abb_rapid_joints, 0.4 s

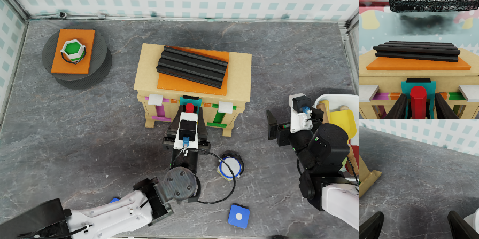R joints 1 88 22 42 -7 -13, 383 -279 79, 90 13 -42, 21 -96 16, 88. L joints -62 106 46 62 -56 1, 329 -13 188, 100 -9 0, -9 -100 0, 36. Camera 122 1 729, 33 2 -94, 3 -100 -1
T_ROB_R: MoveAbsJ [1.2,88.4,21.7,41.8,-7.3,-12.9], vmax, fine, tool0;
T_ROB_R: g_MoveTo 88.4;
T_ROB_L: MoveAbsJ [-62.3,106.3,46.1,61.5,-56.4,1.2], vmax, fine, tool0;
T_ROB_L: g_MoveTo 36.3;

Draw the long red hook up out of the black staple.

T_ROB_L: MoveAbsJ [-62.3,106.3,46.1,61.5,-56.3,1.1], vmax, fine, tool0;
T_ROB_L: g_MoveTo 0.0;
